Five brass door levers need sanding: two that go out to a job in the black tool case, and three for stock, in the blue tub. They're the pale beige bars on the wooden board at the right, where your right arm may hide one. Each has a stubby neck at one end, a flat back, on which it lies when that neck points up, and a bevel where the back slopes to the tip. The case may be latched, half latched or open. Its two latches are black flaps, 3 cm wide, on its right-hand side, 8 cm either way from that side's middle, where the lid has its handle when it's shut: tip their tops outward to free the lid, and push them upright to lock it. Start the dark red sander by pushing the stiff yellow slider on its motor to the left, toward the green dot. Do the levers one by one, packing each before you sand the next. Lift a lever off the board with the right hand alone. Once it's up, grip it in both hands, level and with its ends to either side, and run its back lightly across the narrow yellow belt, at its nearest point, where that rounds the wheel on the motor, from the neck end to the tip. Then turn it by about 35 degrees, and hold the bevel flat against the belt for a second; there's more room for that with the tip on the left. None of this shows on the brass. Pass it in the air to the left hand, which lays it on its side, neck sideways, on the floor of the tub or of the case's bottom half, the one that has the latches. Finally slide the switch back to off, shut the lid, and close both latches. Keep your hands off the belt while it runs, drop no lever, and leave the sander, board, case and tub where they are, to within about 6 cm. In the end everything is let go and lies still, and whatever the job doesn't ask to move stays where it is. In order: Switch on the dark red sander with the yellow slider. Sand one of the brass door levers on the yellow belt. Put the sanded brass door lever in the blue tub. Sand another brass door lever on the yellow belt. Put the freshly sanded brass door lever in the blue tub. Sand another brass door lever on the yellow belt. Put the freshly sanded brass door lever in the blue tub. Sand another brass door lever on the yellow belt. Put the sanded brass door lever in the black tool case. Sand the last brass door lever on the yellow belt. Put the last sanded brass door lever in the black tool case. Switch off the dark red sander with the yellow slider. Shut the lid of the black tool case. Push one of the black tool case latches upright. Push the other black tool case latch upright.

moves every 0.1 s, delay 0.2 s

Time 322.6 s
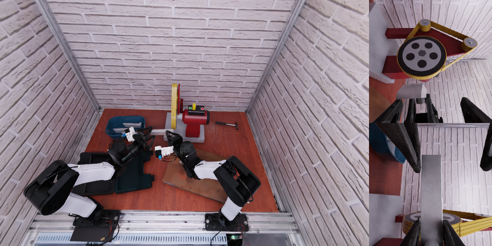C550 R486669378446506584494400504027 L470666375561496579498400496075

R504488503503502503490 L501512499496501502500
R504490503503502503490 L502513499496501503500
R504496503 L510507494498505501500
R504504502499502498490 L515500491500508499500
R503509502497502497490 L513496491501507498500
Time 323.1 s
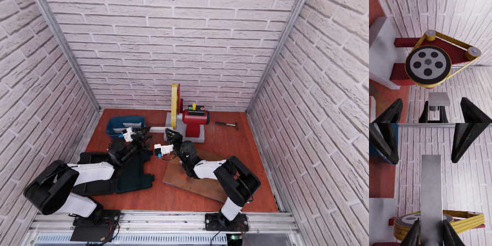C550 R486664378446500584499400499027 L466670378555500583502400499075

R503509501497502497490 L511494492501506498500
R502509501497502497490 L508494494501505498500
R502508501497502497490 L504494497501503498500
R502506501498501498490 L501494499
R502504501 L500494500
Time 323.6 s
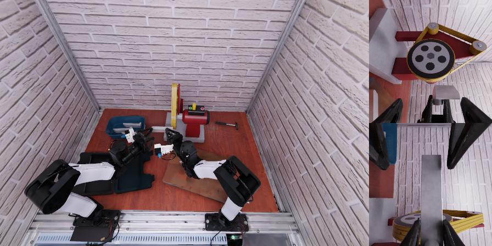C550 R486664378446500584499400500027 L469671376560502580502400500075

L499494500
L499494501
L499495501
L499495501
L499495501
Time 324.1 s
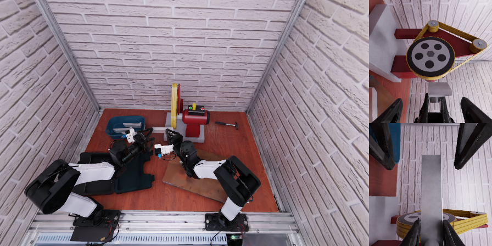C550 R486665378447503585498400502027 L470671376561501579501400501075

L499496501
L500497500
L500498500
hold
hold
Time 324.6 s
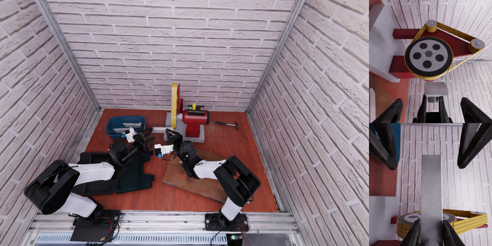C550 R486665378447503585498400502027 L470670375561500579501400500075

hold
hold
hold
hold
hold
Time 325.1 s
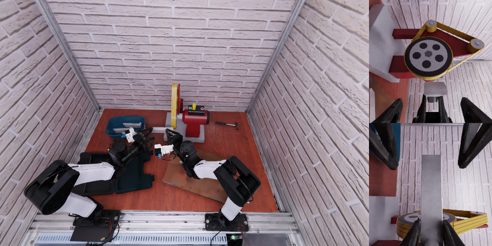C550 R486665378447503585498400502027 L470669375561500579501400500075

hold
hold
hold
hold
hold
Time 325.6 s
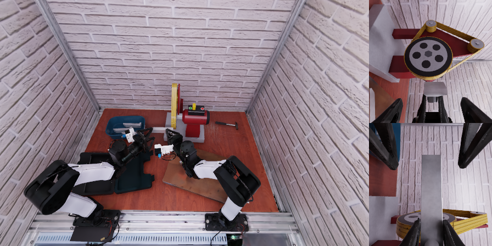C550 R486665378447503585498400502027 L470669375561500579501400500076

hold
hold
hold
hold
hold
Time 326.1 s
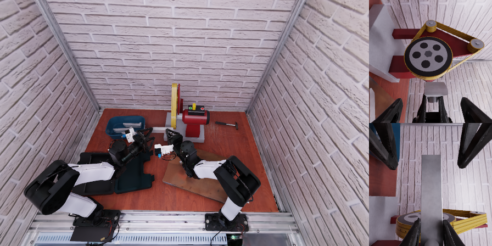C550 R486665378447502585498400501027 L470669375561500579501400500076

hold
hold
hold
hold
hold
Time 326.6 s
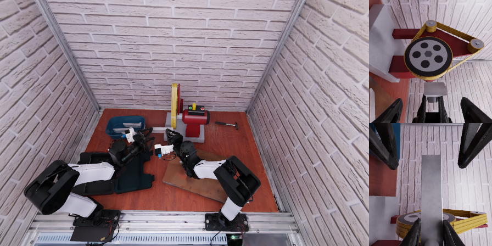C550 R487665378447502585498400501027 L470669375561500579501400500076

hold
hold
hold
hold
hold
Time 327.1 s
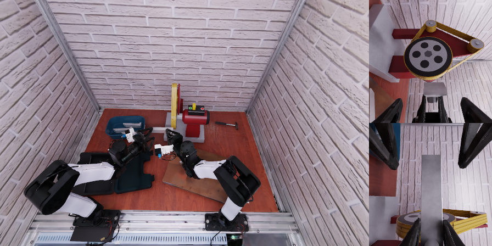C550 R487665378447502585498400501027 L470669375561500579501400499076

hold
hold
hold
hold
hold
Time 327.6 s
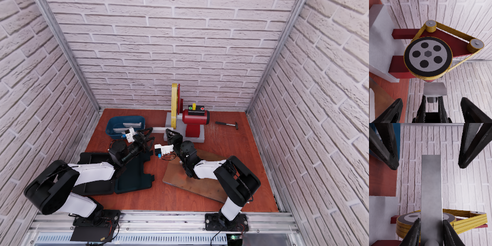C550 R487665378447502585498400501027 L470669375561500579501400499076

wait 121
L502499503500500500495
L504499506500500500495
L505498508500500500495
L506501509500500500495
L506505508499500501495
L506506508498500501495
L505504507499500501495
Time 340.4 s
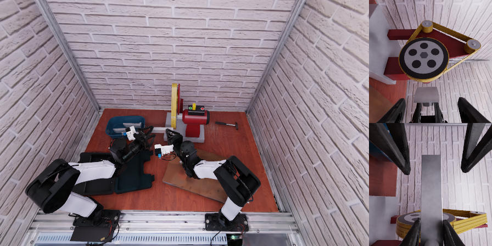C550 R487665378447502585498400501027 L471667377561498579500400498067

L504504505499500501495
L503507504499500501495
L502507502498500501495
L502507502499500501495
L502505502499500501495
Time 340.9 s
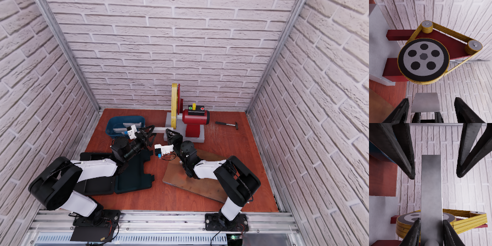C550 R487665378447502585498400501027 L472667379561498579500400498059

L502505502499500501495
L502503501499500500495
L501502501500500500495
L500501500500500500495
L500501501500499500495
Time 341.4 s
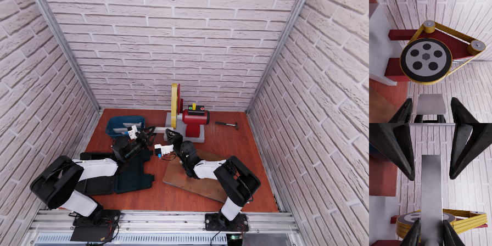C550 R487665378447502585498400501027 L472668379561499579500400499049

L500499500500499500495
L500499500500500500495
L500499500500500500495
L499499500500500500495
L499499500500500500495
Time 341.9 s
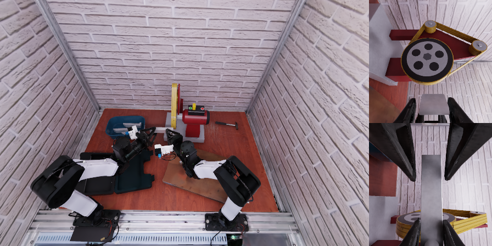C550 R487665378447502585498400501027 L473669379561500579501400499040

L499499500500500500495
L500499500500500500495
L500499500500500500495
L500499500500500500495
L500500500500500500495
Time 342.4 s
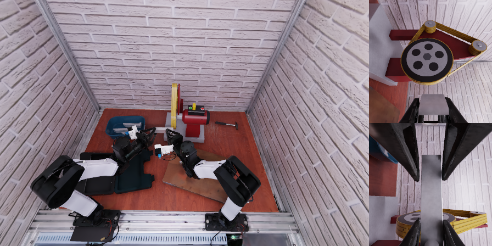C550 R487665378447502585498400501027 L473669380561500579501400499031

L500500499500500500495
L500500499500500500495
L500500499500500500495
L499500500500500500509
hold
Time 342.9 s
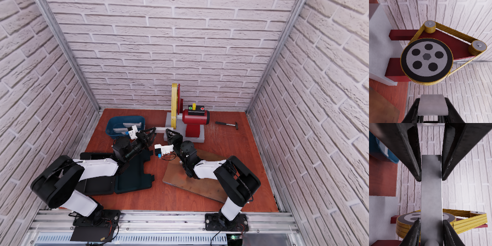C550 R487665378447502585498400501027 L473668380561500579501400499027

hold
hold
hold
hold
hold
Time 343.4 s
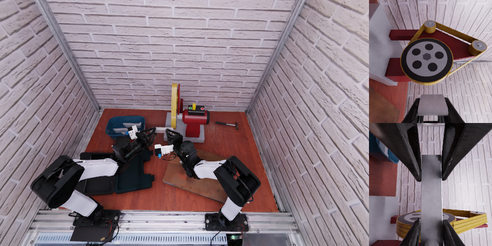C550 R487665378447502585498400501027 L473668380561500579501400499027

hold
hold
hold
hold
hold
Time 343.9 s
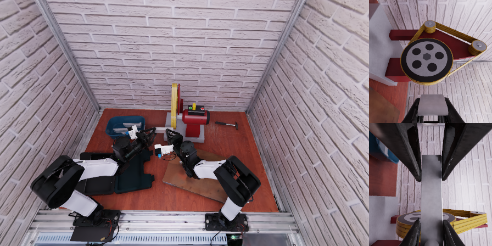C550 R487665378447502585498400501027 L473668380561500579501400499027

hold
hold
hold
hold
hold
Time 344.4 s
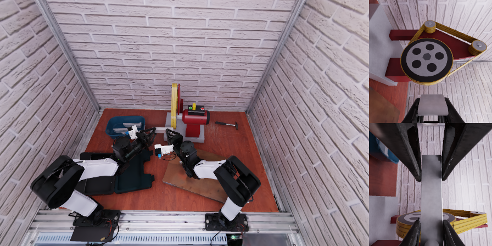C550 R487665378447502585498400501027 L473668380561500579501400499027

hold
hold
hold
hold
hold
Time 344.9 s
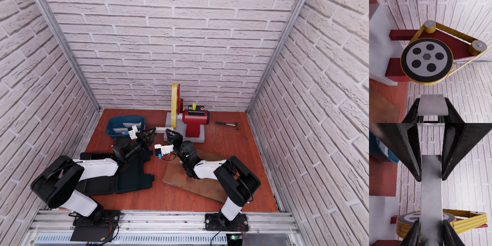C550 R487665378447502585498400501027 L473668380561500579501400499027

hold
hold
hold
hold
hold
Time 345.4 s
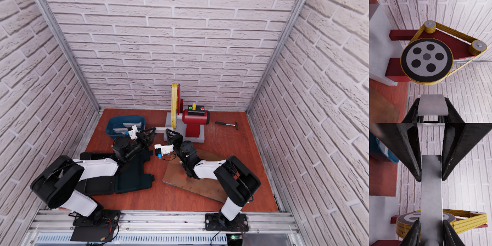C550 R487665378447502585498400501027 L473668380561500579501400499027

hold
hold
hold
hold
hold
